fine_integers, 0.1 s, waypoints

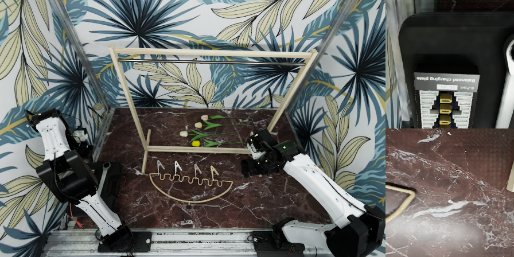R 234 -214 168, 23 3 -97, 16 -99 0, 91. L 277 514 169, -9 0 -100, 3 -100 -1, 84. Camera -109 60 881, 62 -2 -79, -1 -100 2
23382,-21361,16835,-30940,-2538,-3671,9069,27656,51393,16853,-31337,-471,1478,8430

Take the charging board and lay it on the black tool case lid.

23382,-21394,16853,-30961,-2506,-3686,9152,27745,51322,17649,-31193,-457,1209,8422
